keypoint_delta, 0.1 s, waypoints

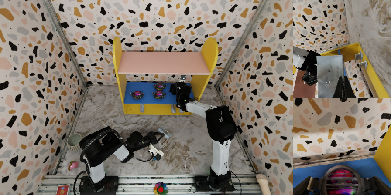R 248 703 699, 18 28 94, 98 0 -18, 94. L 99 755 345, 90 12 41, -21 96 18, 2. Camera 880, 1 77 64, 100 -1 0

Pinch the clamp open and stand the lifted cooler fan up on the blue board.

R499491490498496502506498499 L500499501501496497499505499
